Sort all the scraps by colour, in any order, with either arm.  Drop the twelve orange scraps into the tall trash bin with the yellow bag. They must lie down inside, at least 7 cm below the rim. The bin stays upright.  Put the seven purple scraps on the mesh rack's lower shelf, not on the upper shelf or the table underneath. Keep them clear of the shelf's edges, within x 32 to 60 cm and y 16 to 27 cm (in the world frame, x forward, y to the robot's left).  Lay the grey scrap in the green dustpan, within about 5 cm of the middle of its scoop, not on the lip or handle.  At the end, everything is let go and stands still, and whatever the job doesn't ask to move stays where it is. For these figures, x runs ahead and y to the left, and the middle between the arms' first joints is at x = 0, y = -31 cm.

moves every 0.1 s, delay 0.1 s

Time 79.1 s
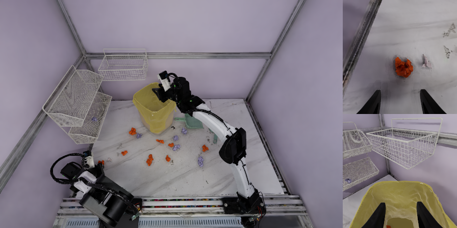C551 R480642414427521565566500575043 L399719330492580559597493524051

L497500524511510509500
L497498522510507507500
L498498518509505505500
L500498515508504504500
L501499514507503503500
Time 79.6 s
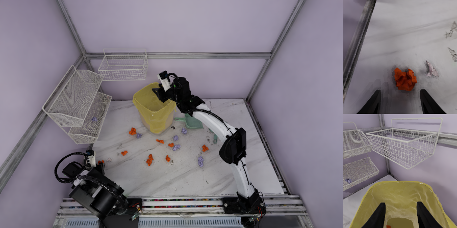C551 R480642414427521565566500575043 L397723335492577563599498516051

L502500514506503502500
L502501514506502501500
L501500512506501502500
L501499509505501502500
L500497507505501502500
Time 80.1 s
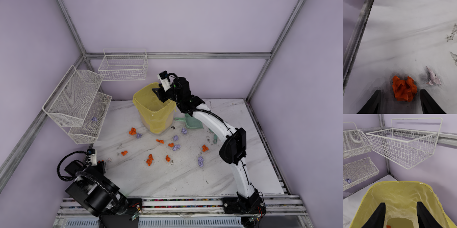C551 R480642414427521565566500575043 L397724338493576565599498514051

L500497506505501502500
L501497505504501502500
L501496505504501502500
L502496504504502501500
L501496504503501501500
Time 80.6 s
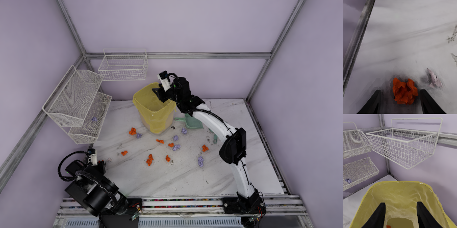C551 R480642414427521565566500575043 L397725338492575566599499514051

L501496503503501501500
L502497502
L502497502
L501497501
hold
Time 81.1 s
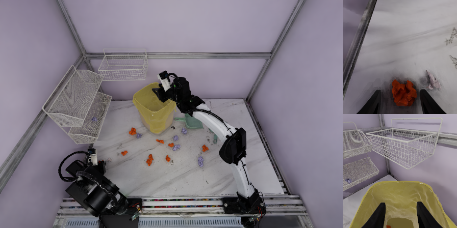C551 R480642414427521565566500575043 L397724339491573568599499514051

hold
hold
hold
R507496488499501498511 L500501500499500499460
R514493477497503496511 L500502500499500499460
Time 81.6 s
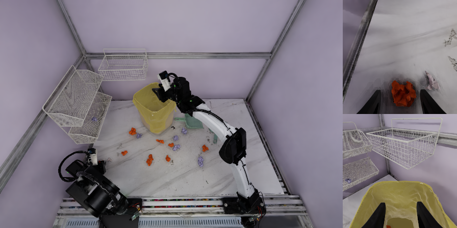C551 R480642414427521565566500575045 L397723339491573568599500513042

R520488466496504494506 L500502499500500499475
R523477460497504495500 L500502499499500499490
R522479457497504495500 L500502498499500499490
R519489455496504493500 L500502498499500500490
R515505457493504491500 L500501498
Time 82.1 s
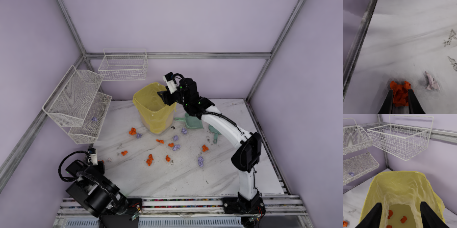C551 R490637403431528567570499572053 L397723339491573568599499513017

R514517458491505490500 L500500498
R513527461489505490500 L504490497501500499490
R512532462488505490500 L509480497502500499490
R510534465488505491500 L514468497504501499490
R508536466488505491500 L518464497504501498490
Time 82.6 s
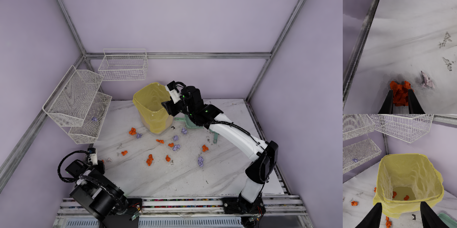C551 R495642387438541567572498569053 L398719339490571570599501513017

R506539468488504492500 L521464498503501496490
R505540469488504492500 L522463501502502496490
R504540470488504492500 L523463504502502495490
R504539470488504491500 L523463505501501495490
R504539470489504491500 L523464508500501495490
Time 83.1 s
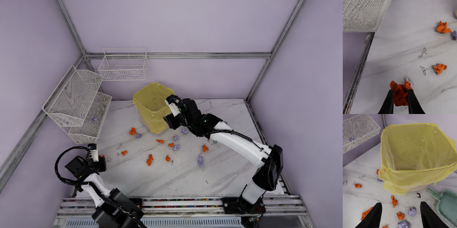C551 R497656375445556562575500567053 L405704340492565575600502510016

R505540470489504491500 L521464511499500496490
R505540470489504491500 L517466514498499497490
R505540470489504491500 L514467515497498497490
R504540471489504491500 L511467517497497498490
R505541471489503490500 L509467519497497499490
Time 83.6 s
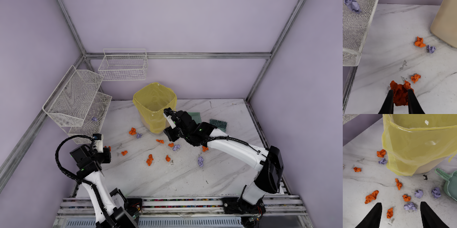C551 R498671364453569555576501565053 L416689347500564577600498502016

R505541471489503490500 L509468521497496500490
R505544472489503489500 L509469522497496500490
R505546472489503489500 L509469522498496501490
R505549474489502488500 L508469522498495501490
R505549476489502488500 L509466523499495501490
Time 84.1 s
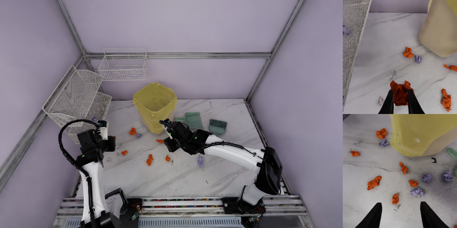C551 R499682354459578548577502563053 L424678356505566575600496497016

R505549479490502487500 L510466524500495501490
R505544481491502488500 L511468524500495502490
R505540483492501489500 L512468523500495502490
R506536485492501490500 L512467523501495502490
R506534486493501490500 L511466524501494502490
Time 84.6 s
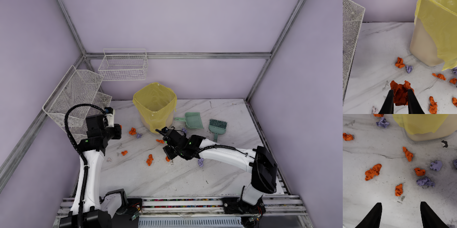C551 R499693349465584541578502562053 L433666366508566575600495494016

R505532486493500490500 L512467523502494502490
R505532485493500490500 L513466524502494502490
R506531485493500490500 L513467523502494502490
R507530485493500490500 L513466524503494502490
R507530485494500490500 L513467524503494503490
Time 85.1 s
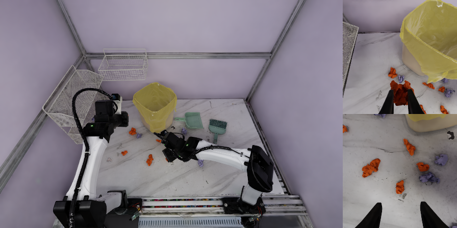C551 R499698347468587539579501561053 L442653375509565576600495493015

R507530485494499491500 L513468525503494503490
R507529486494499491500 L514469526503494503490
R506528487494499491500 L515471526503494502490
R505524489494499492500 L517475528503494502490
R505522489495499493500 L519478529503494503490
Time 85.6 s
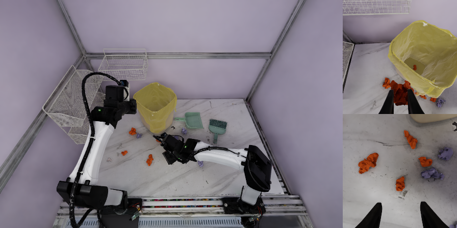C551 R499702345471588537579500561053 L452642385509563577600496492015

R505519489495499493500 L520481530503494503490
R505518490495499493500 L520486531502494503490
R504518490496499493500 L520490531502493503490
R505518490496499493500 L521496532502493503490
R504515491496499494500 L520500530502493503490
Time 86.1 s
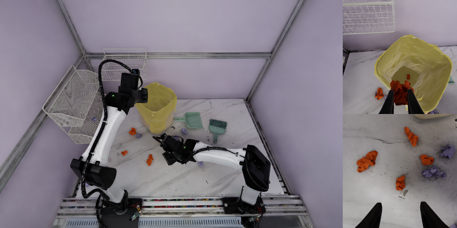C551 R500704344473590535579500561053 L464637397508562578600497492015

R504509495497500496500 L511500523502494503490
R503503498 L507501520502494503490
L504499517503494502490
L506499518504494502490
R498498501 L507500517503495502490
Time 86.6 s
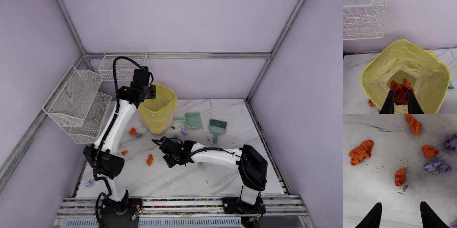C551 R501707342478592532579498562053 L472640404506563578600498493015

R498498501 L505499517503495502490
R498498501 L503496515504495502490
R498498501 L501497512504495502490
R498498501 L501497511504495502490
R498498501 L502496513504495502490
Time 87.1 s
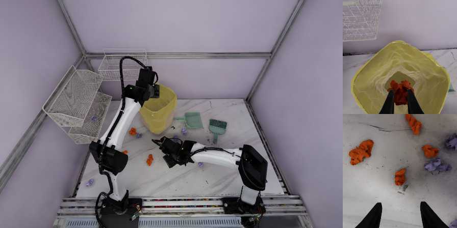C551 R501707342478592532579498562053 L475642408506563577600499494015

R498499501 L502496514504495502490
L500496512504495502490
L497496509503495502490
L496494507503495502490
L496494507503496502490
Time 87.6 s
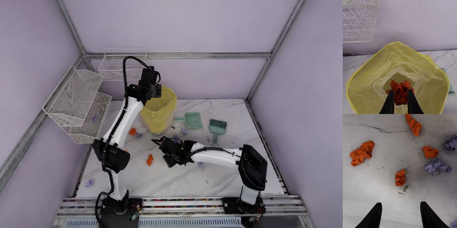C551 R501707342477592532579498562053 L477643410505563578600499494015

L495496506503496502490
L495497506503496502490
L496498505502496502490
L498497505502497501490
L500497504
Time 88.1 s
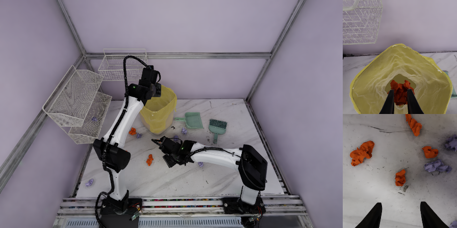C551 R501707342477592532579498562053 L476642411502562578600501497014

L500498501
L500497500
L500497500
L501497500
L501497500
L501498500
L500498500
L500498500
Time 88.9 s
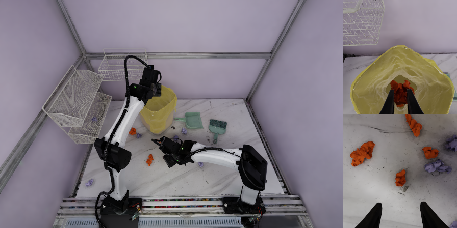C551 R501707342477592532579498562053 L476642412500561579600501499014

hold
hold
hold
R496512506 L500499499500501500539
R492523511 L500499499500501500539
R492523511 L500499499500501500526
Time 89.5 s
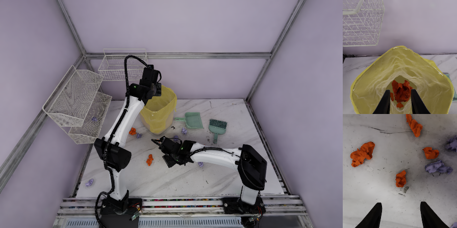C551 R500709342477592532579498562053 L476642412500561579600501499038

R493522511
R493516511
R494516512
R496516512
R499512509
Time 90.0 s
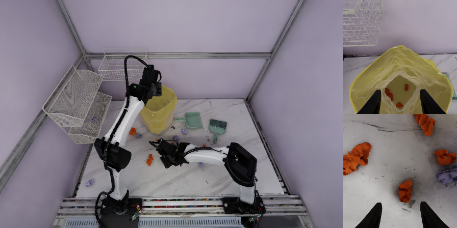C551 R496718345477592532579498562053 L476642412501561579600501498051

R500509508
R500508508
R501510507
R502511507
R502510507
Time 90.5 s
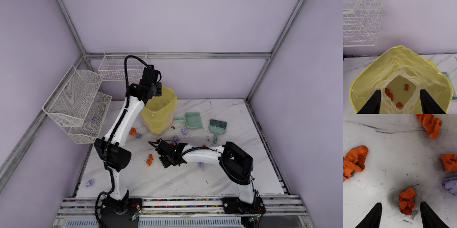C551 R495721346476592532579499562053 L476642412501561579600501498051

R502509507
R503507506
R503504505
R503502504
R504502504
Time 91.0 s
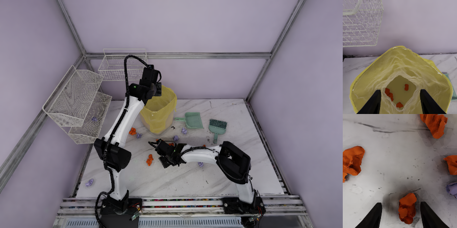C551 R494724347476592532579499562054 L476642412501561579600501498051

R504502504
R504502504
R504502503
R503502501
R502502500
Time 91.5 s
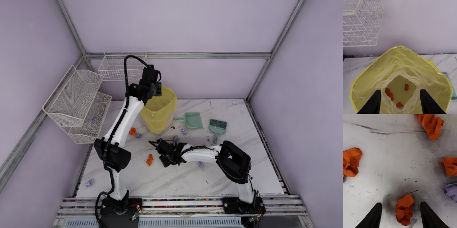C551 R495724348476592532579498562054 L476641411501561579600501497051

R501502499
R501502499
R502502499
hold
hold
R502501499
R502501499
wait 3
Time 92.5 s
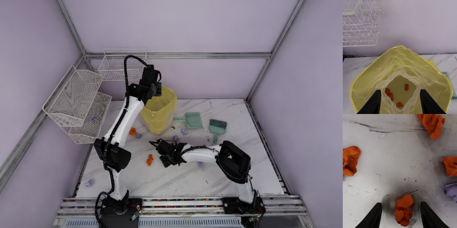C551 R495724348477592532578498562054 L476642411501561579600501497051

hold
hold
R500499500501500500460 L491498490500499499508
R500500500500500500460 L482494480500499499508
R500500500500500500472 L475489471
R499499500501500501493 L470480469503498498500
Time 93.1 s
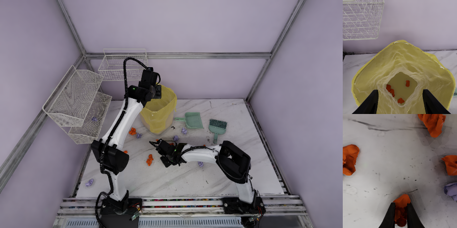C551 R495725348477592532578498562014 L474643407501563578600502497059

R500499500501500501494 L469482469504498498500
R500499499501500500494 L471489470503499498500
R500484506503500502494 L473499472501499498500
R499470513505500503490 L473503473
R500457518507500505490 L475510474501499499500
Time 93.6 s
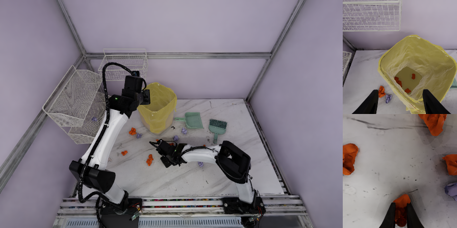C551 R496725348477592532578498562014 L462638392500560580600499501059

R499445522509500507490 L476515474
R498438524511500508490 L480522478501499499500
R498437524512500508490 L483526483
R500440522512500506490 L489532490501499499500
R502443522511500505490 L493536495
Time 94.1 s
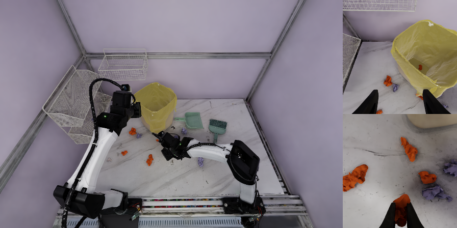C551 R496710355470587539579499562014 L452646379498561579600499503059

R502443522511500506490 L497538500501499500500
R502442522511500506490 L498537504
R502441522512500506490 L499536506502498500500
R502439522512500507490 L499536506503498500500
R503439521512500507490 L499535506503498500500
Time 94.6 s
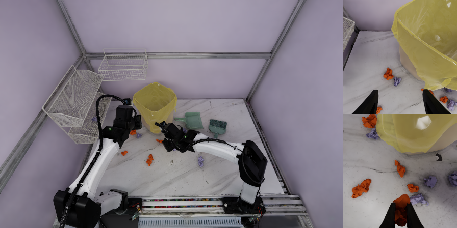C551 R496694362465581547579498562014 L451665376497563577600500504059

R504439521512500507490 L499535505504497500500
R504438519512500507490 L499533505504497500500
R504437518512500507490 L499534504504497500500
R505436517512500508490 L499533504504497499500
R506435517513500508490 L500534504504497499500
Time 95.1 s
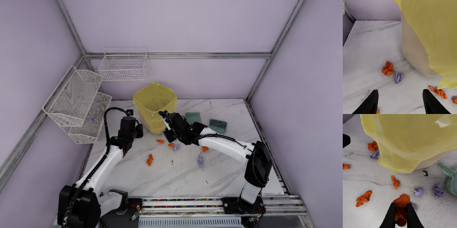C551 R496678370459573555579497562014 L450683375495564577600501505059

R507435516513500508490 L500531504504497499500
R506435516513500508490 L501529504504497499500
R505435516513500509490 L501526504503497499500
R504435517513500509490 L501525504502497499500
R503436519513499509490 L500521504502497500500
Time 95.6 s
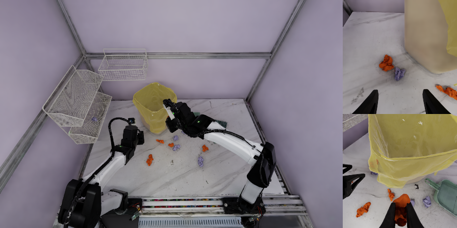C551 R498662377455563563579496561014 L449696373494563578600501507059

R501435521513499509490 L500519503
R497441525513498509490 L500517502
R493451528512498509490 L500516502
R485467533511497508490 L500515502
R480476537511497508490 L500516501
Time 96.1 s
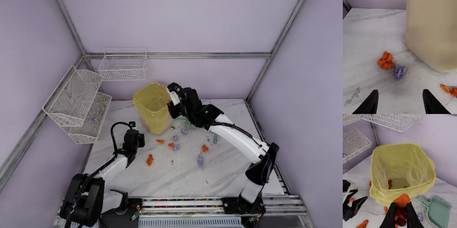C551 R499642386449548571580496560014 L449702373493561579600501508059

R474480540512496509490 L500516500
R472479540512495511490 L500517499
R471480539513495512490 L500516499
R472480536513495512490 L500515500498498500500
R478480526512495511490 L501512500
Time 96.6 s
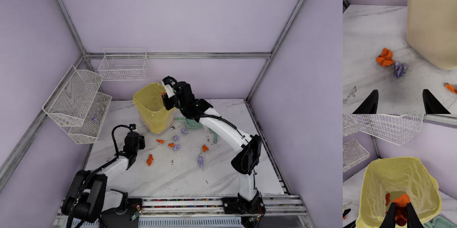C551 R490643401445540573579496561014 L449706372493561579600501508059

R480480522511496510490 L501509501
R483478518511496510490 L500508500
R484477518511497510490 L499509500
R486480516510497509490 L499509499
R488481514509498508490 L499510499497498500500
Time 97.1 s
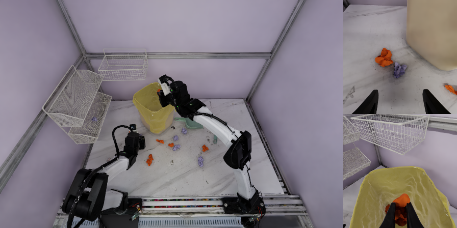C551 R484645408440533573577498564014 L449707372493560580600500508059

R491479511508498507490 L499508499
R492479509508498507490 L500505499
R493479509508498507490
R492481510508498507490
R491483511507499506490
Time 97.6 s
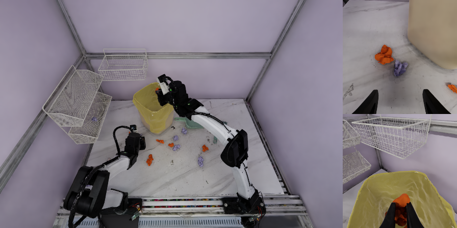C551 R482645411438529573576499565014 L449709372492562578600500510059

R492484510507499506490
R494482507506499505490
R496481504506499505490
R497480504506499505490
R498481503506499505490
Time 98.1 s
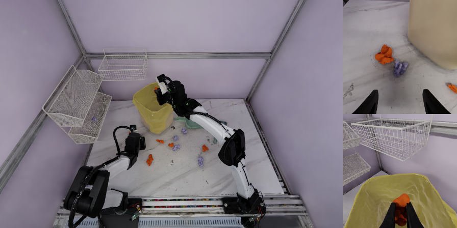C551 R480646413438527573576499565014 L449709372492562578599500510059

R497481503506499505490
R498484503505499504490
R498488502504499503490
R499495501
hold
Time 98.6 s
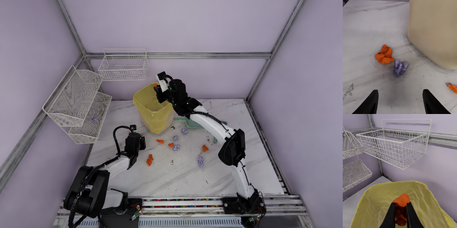C551 R480641414436520574575499566013 L449709372492562578599500510059

R500503500
R500505500
R500505500
R500505500
R500505500
R500505500
R500505500
R500505500
R500504500
R500504500
R500503500
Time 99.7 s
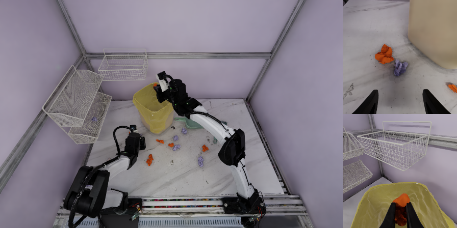C551 R480641414436519574575499566013 L449709372492562578599500510059

R500502500
hold
hold
hold
R500500500499500500531 L498511509501505500500
R500501500499500499531 L496522517500509500500
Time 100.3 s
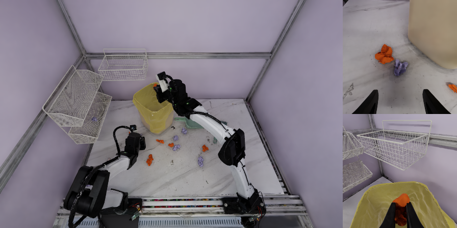C551 R480641414436520574575499566017 L449710372492562578600501510059

R500500500499501500522 L497520516501509500500
R500498500 L499514520503508499500
R501494499 L504504524507507499500
R500492499 L503504527507505499500
R500492499 L502498524507503499500
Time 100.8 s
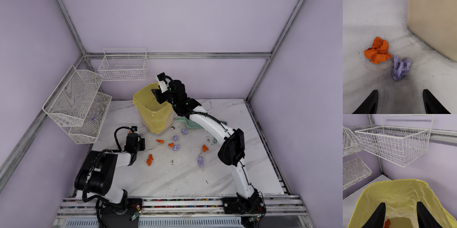C551 R479643414436522574575499566043 L448722376497567574600502503059

R500492499 L502490526509502498500
R500496499 L501488525509502498500
L500492523507501498500
L500494519506501499500
L500494518505501499500
